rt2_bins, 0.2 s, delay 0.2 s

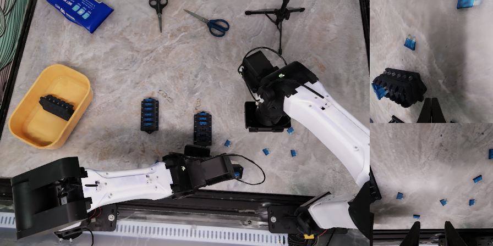R 228 -176 107, -1 -4 -100, -2 -100 4, 30. L 167 -26 28, 49 -19 -85, -85 10 -51, 0. Camera -2 -5 845, 31 3 -95, 1 -100 -3

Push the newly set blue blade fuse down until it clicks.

0 128 128 128 128 128 128 173 128 127 128 129 128 129 254
